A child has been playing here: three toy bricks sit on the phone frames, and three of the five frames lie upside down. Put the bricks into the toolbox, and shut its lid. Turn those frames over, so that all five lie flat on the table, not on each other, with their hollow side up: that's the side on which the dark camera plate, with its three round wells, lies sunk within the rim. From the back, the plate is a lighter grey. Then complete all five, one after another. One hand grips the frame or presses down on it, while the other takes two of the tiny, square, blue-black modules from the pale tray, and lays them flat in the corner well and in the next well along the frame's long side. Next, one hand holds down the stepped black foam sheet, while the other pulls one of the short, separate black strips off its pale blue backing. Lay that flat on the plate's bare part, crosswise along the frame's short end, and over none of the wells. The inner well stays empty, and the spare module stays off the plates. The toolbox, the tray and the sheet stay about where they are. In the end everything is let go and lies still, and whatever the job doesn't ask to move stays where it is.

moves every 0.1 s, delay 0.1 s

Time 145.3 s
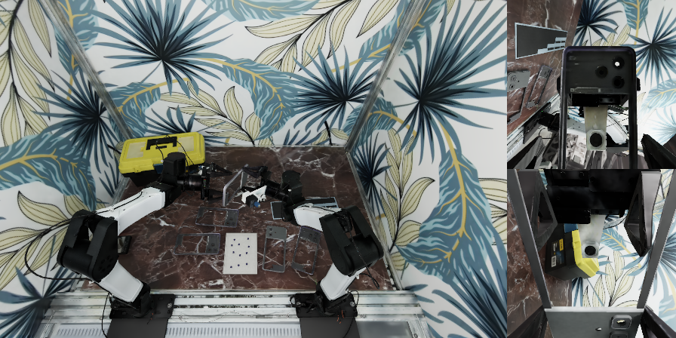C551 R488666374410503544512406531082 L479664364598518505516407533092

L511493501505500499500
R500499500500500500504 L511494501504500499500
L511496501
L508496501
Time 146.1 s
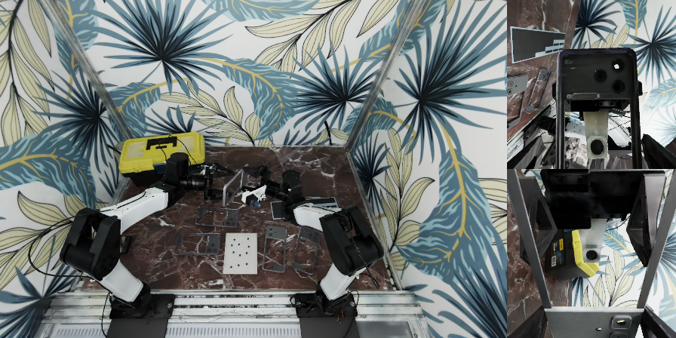C551 R488666375410504544512406532082 L482664365598518505515406530092

L505495499
R499499499501500500490 L504495499
L504496499
R499499499500500500504 L503496499
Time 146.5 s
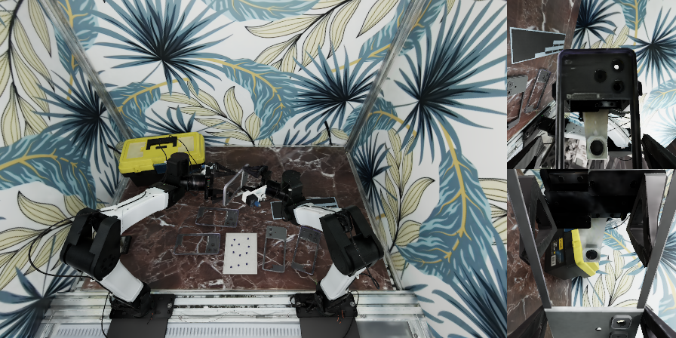C551 R488666375410504544512406531082 L482664365598518506515406531092

L503496498
L502498498
R499502500500500500490 L501499498
R499502500 L501499498
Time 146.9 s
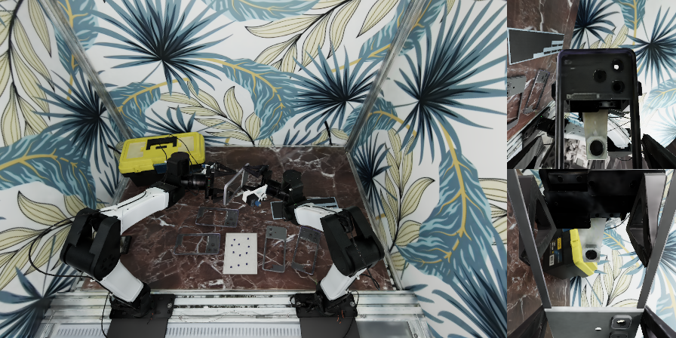C551 R488666375410503544512406531082 L483664365598518506515406530092

R499502500499500500504 L501499498
R499503500 L501499498
R499503500
R499503499499500500490
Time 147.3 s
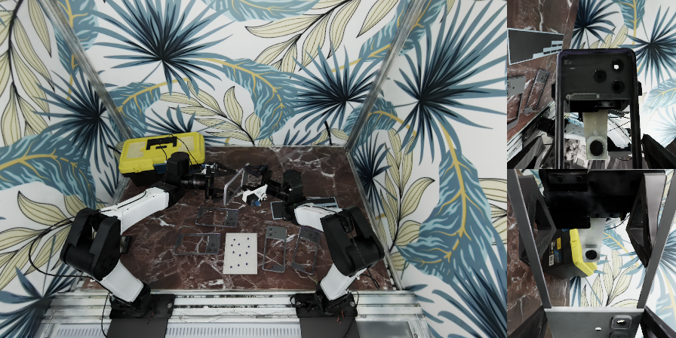C551 R488665375410503544512406530082 L483663365598517506515406529092

R499503499
R499503499499500500504
R499503499
R499503499
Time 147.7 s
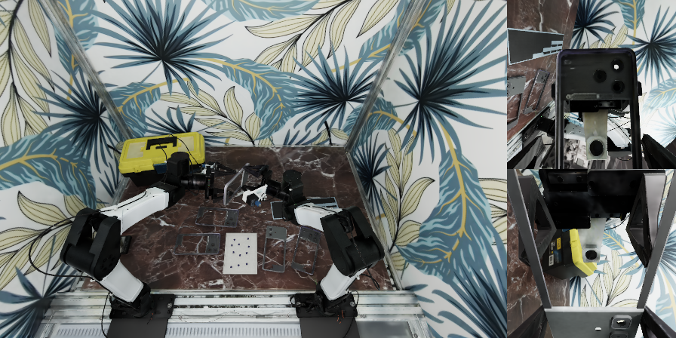C551 R488665375410503544512406530082 L483663365598517506515406529092

R499503499499499500490
R499503499
R499503499499500500504
R499503500
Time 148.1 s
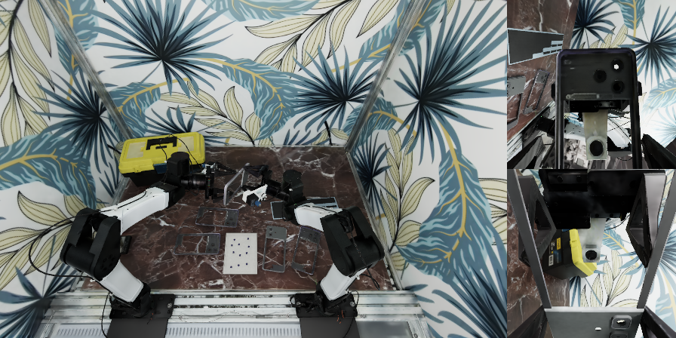C551 R488665375410503544512406530082 L483663365598517506515406529092

R499503500 L496499499
R499503500499499499490 L492497499
R499503499 L493496499
R499502500499500499504 L493495499
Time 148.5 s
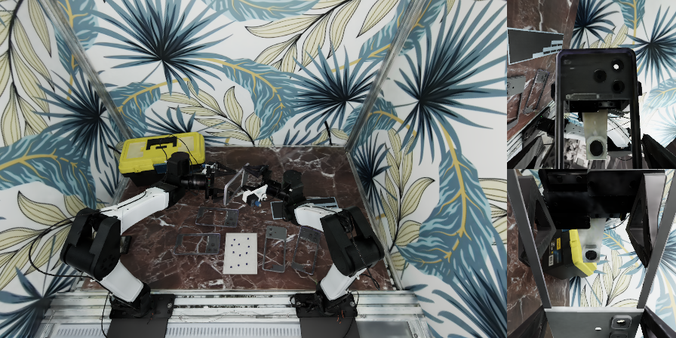C551 R488665375410502544513406530082 L483663365598518506515406530092

L496495499
L499495499
R499502500500500499490 L500496499
L502496500
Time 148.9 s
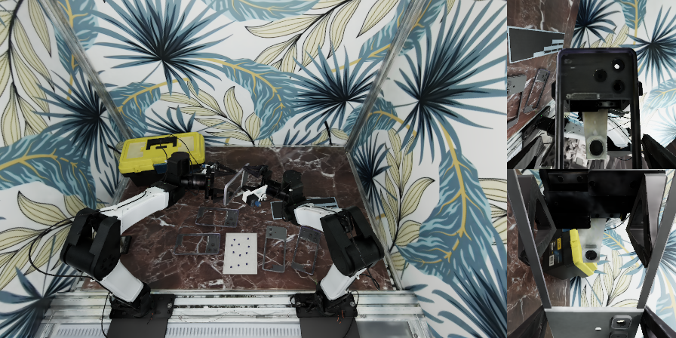C551 R488666375410503544512406531082 L483663365598518506515406530092

R500502500500500499504 L503497500
R500501500 L505497500
L502498501
R504496504502501501490 L494500508500497500500
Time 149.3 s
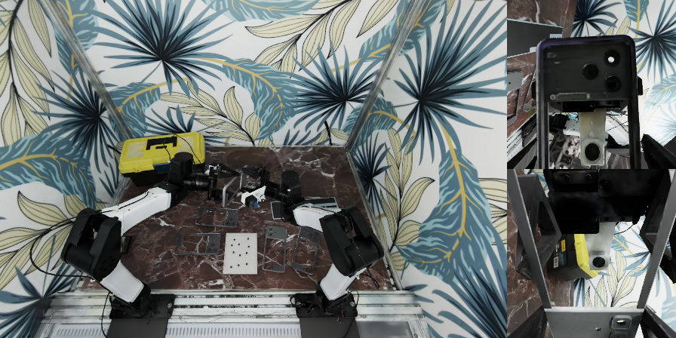C551 R487667374410505543511406533082 L486663362598517502516406529093

R505495504 L492500510500496500500
R504495503502501501504 L492501510500496500500
R503495502 L492500510500496500500
R502495502 L492501510500496500500
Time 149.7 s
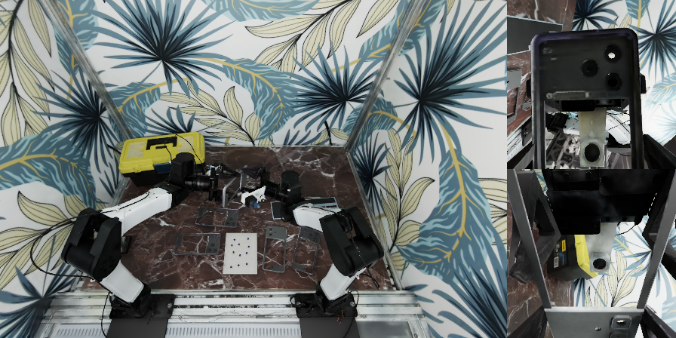C551 R487667374410505543511406532082 L486663362598517501516406529093

R502496502501501501490 L493501508500497500500
R502497502 L496501506
R501497501500500501504 L499502503
R501498501 L500502501
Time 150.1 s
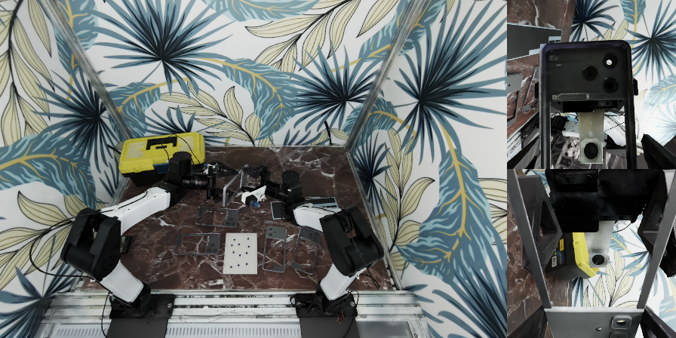C551 R487667374410504544511406531082 L485662364599517504515405528093

L500502501
R500498500500500501490 L500503501
L500503501
R499499499500500500504 L500502501
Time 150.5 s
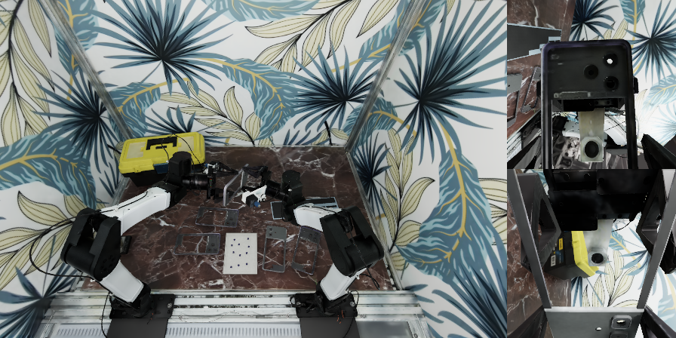C551 R488666374410503544512406531082 L485662364599517504515405528093

hold
hold
R499500500500500500490
hold
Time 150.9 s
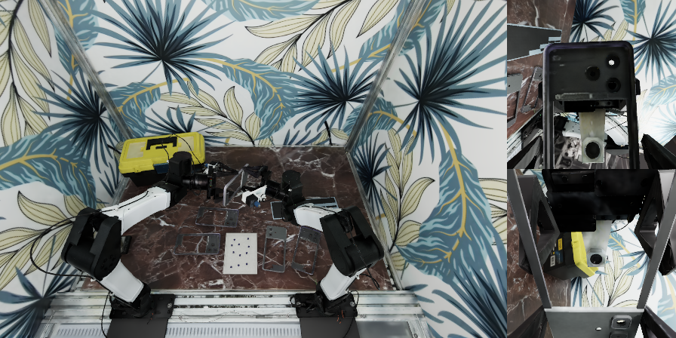C551 R488666375410503544512406531082 L485662364599517504515405528093

R499500500500500500504
L500502500499499501482
L500501500499499500482
R500500500500500500490 L500501500499500500490
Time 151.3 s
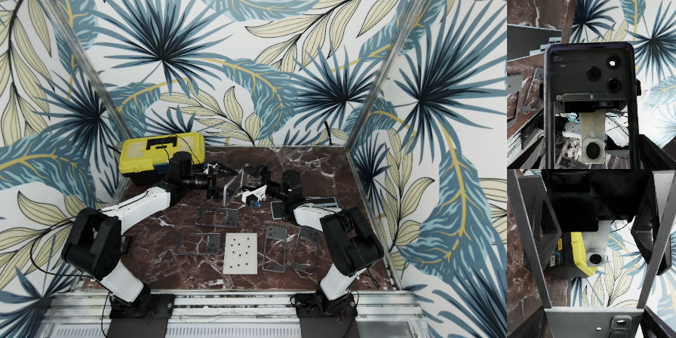C551 R488666375410503544512406531082 L485663364598517504515405529084

L500500499500500500493
R500501500500500500504 L500500499500500500493
L500500499500500500493
hold
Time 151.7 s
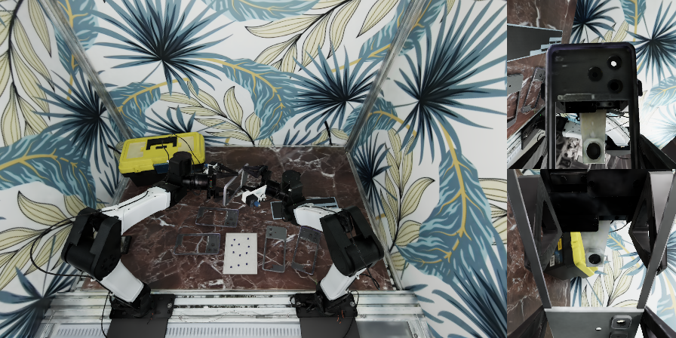C551 R488666375410503544512406531082 L485663364598517504515406529082

R500501500500500500490
hold
R500501500500500500504
R500501500500500500514
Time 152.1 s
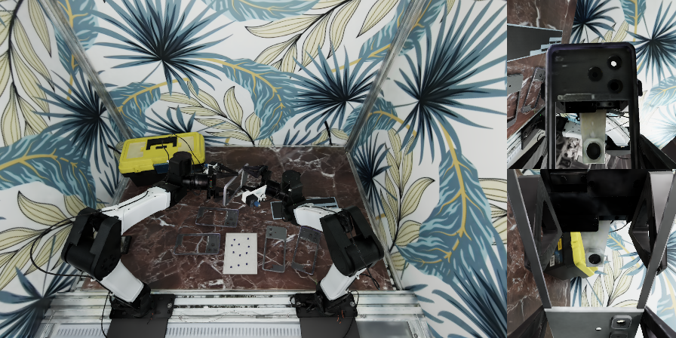C551 R488666375410503544512406531082 L485663364598517504515406529082

R500501500500500500512
R500501499500500500509
hold
hold
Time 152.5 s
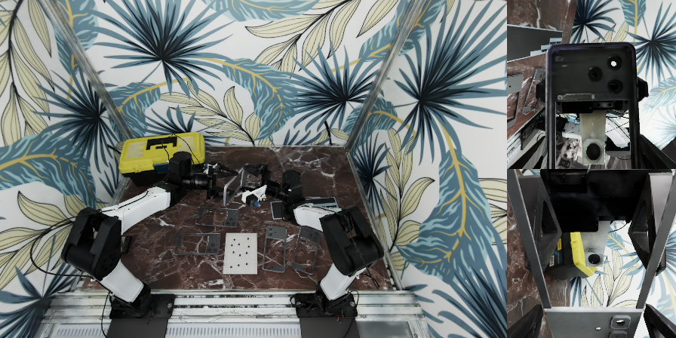C551 R488666375410503544512406530093 L485663364598517505515406529082

hold
R515501493 L486500499
R529501486 L472499500
R544500478 L473505504513501505490
R550492473 L483509504527503510490
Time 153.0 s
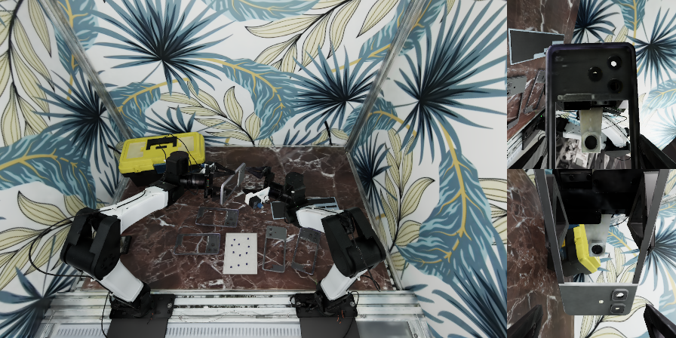C551 R493668373411504546512406533093 L480664367598518507515406530082

R551489469502497501500 L499514504538507515490
R550492466502495500500 L506516511545508518490
R532497473500495500500 L509520517548510521490
R513500480499494500500 L510529519547512524490
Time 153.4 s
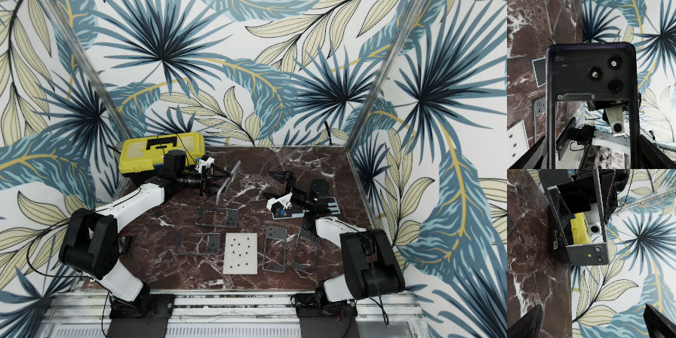C551 R511665367413502549514405529093 L477667370596527511528404498082

R499503487498494500500 L509535520545514527490
R497505490497496499500 L508535519545517528490
R498505492498497499500 L507533519545521529490
R499505493498498499500 L507533519544523530490
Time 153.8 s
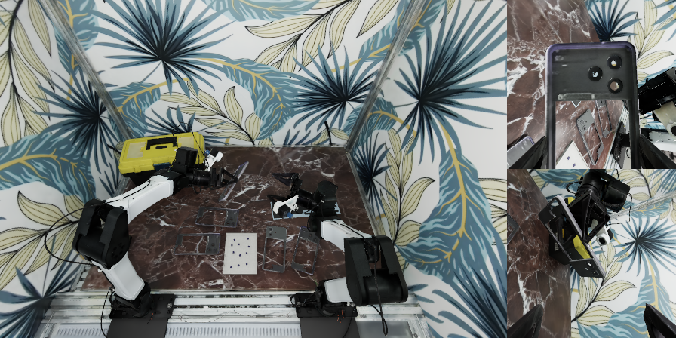C551 R513665364411502546513405529093 L481676376589543515545423455082

R499503494 L506534518542527531490
R499500496 L506535517541530532490
L505535516539534532490
L504535515537537533490
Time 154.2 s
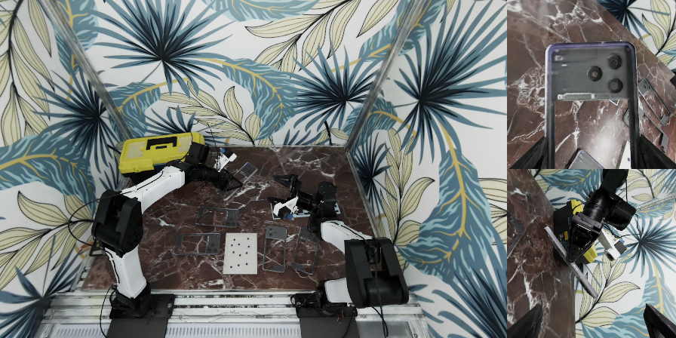C551 R513665363410503544512406531093 L484684383578560516545463419082

L503536512534540533490
L501537509532543534490
L499543503520535528490
L497548499509526522490
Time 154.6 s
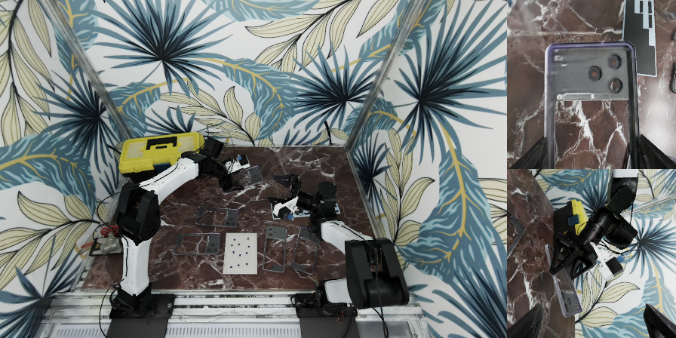C551 R513665363410503544512406531093 L486693390564575515517505402082

L494553494498516516490
L494554492493510512490
L495548490491506509490
L497542491491504507490
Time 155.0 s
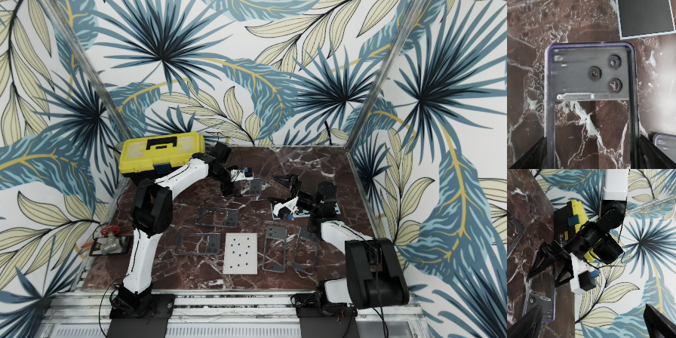C551 R513665362410503544512406531093 L485706390554584508500509400082

L499529493493503504490
L500520494495502503490
L500515493495502502490
L501514493495502502490
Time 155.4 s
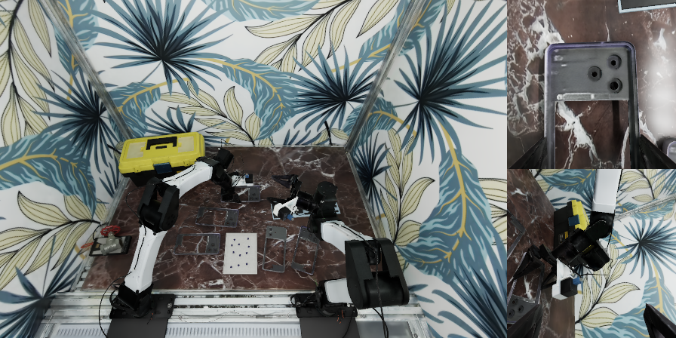C551 R513665362410503544512406531093 L484717388549587502498503400082

L501513494496502502490
L501511493496502501490
L500507494496502501490
L500506494497501501490
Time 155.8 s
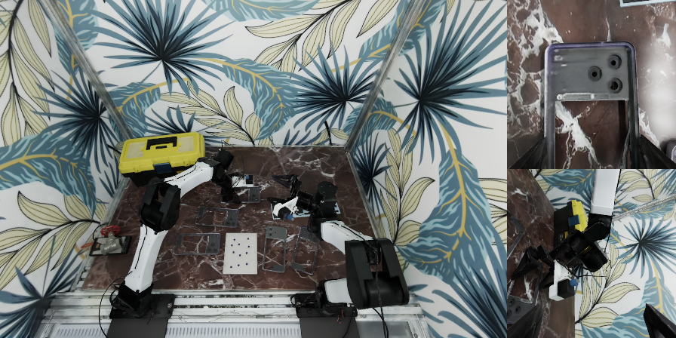C551 R513665362410503544512406531093 L484718388549587501498502400082

L501506494497502501490
L501506494497502501490
L501506494497501501490
L501505495497501501490
L501502497
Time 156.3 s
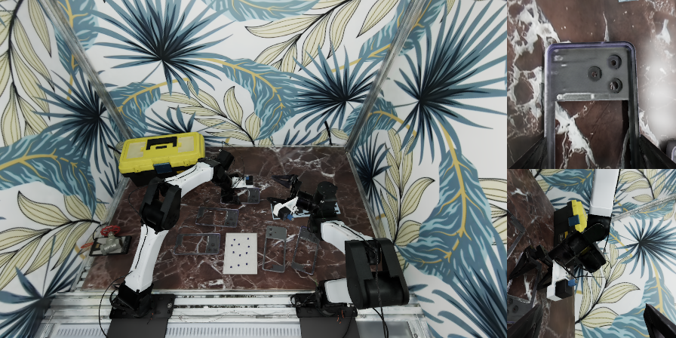C551 R513665362410503544512406531093 L484720388548588499498501400082

L502500498
L501500498
L501500498
hold
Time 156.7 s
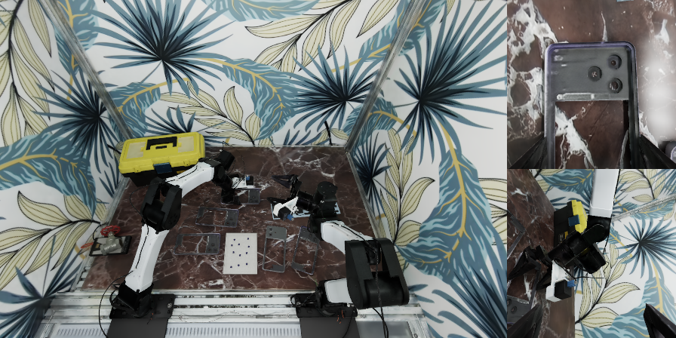C551 R513665362410503544512406531093 L484720387548588498497500400082

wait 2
L501500500500500499514
L501500500500500499512
L500500500500500499509
hold
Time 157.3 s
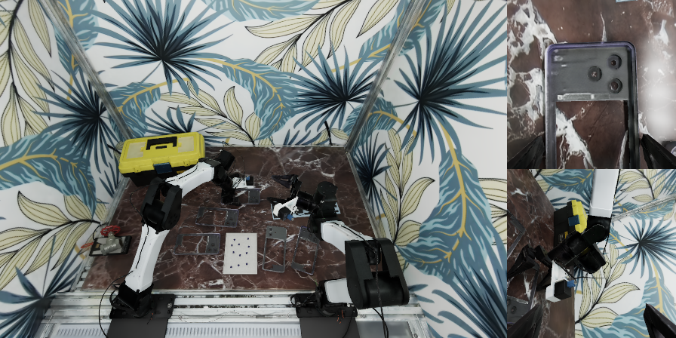C551 R513665362410503544512406531093 L484720387548588498497500400092

hold
hold
R506500501485501508500 L500487501503500498500
R512500502471503514500 L501472503505500497500
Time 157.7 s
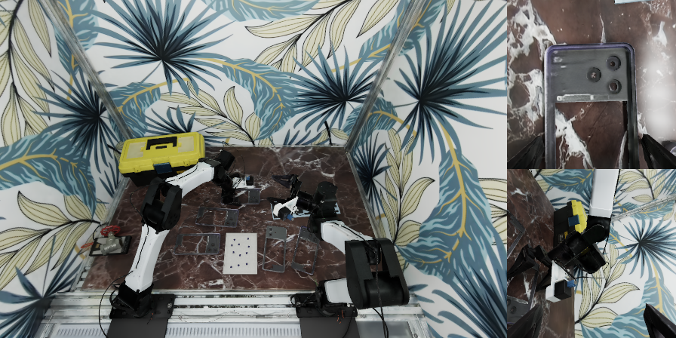C551 R513665362410503544512406531093 L484720387548588498497499400092

R517500503459504520500 L502458504508500496500
R520499504453504524500 L503442507512500494500
R521499503449504526500 L504432509514500493500
R520499502448503527500 L503431509514500493500
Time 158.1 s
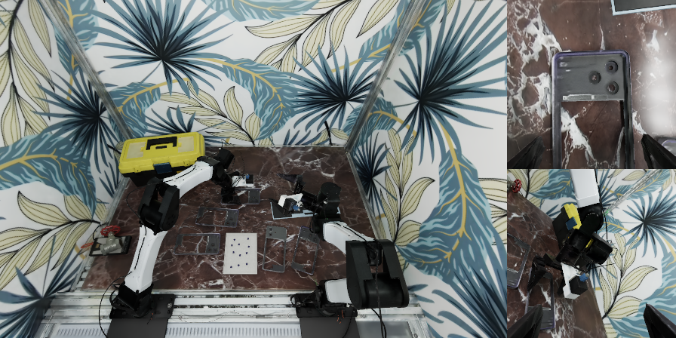C551 R516665363412502547527421556093 L485716387549587500497502400092

R520499501448503528500 L502449506510500495500
R520500500448503529500 L502467504507500497500
R520501500447503530500 L514479482494487501500
R519500500448502530500 L526483459482474504500
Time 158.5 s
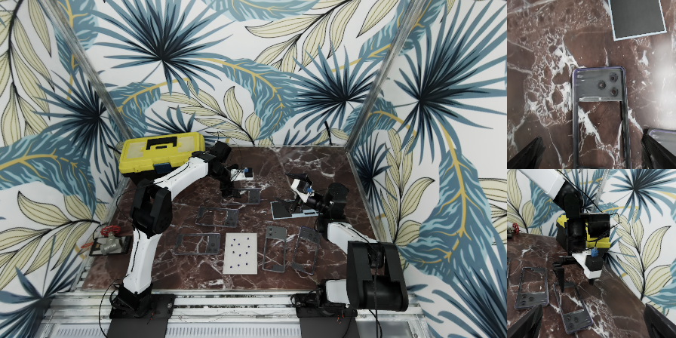C551 R523665364414501550548472583093 L486704388553584507497509400092

R519498501449502531500 L536485441475462509500
R519498501449502531500 L538486432472455512500
R519497501450503531500 L532488434474448515500
R519498501451503531500 L525490440477443518500
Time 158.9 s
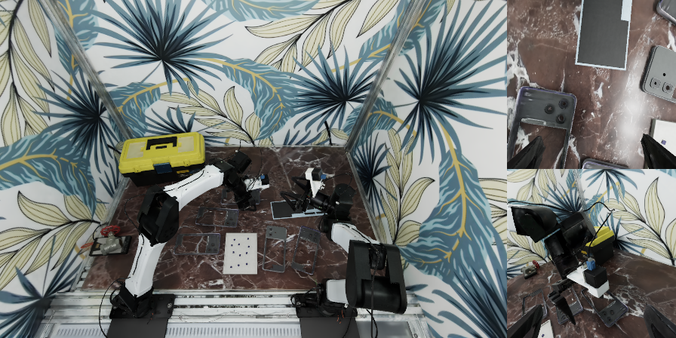C551 R529664365416500554551528581093 L500704368545589497523485404092

R520497501451503532500 L524489444482441519500
R520498501451503532500 L525487448487439519500
R520497502451503533500 L527493448491439519500
R519497502452502533500 L526502446493439520500
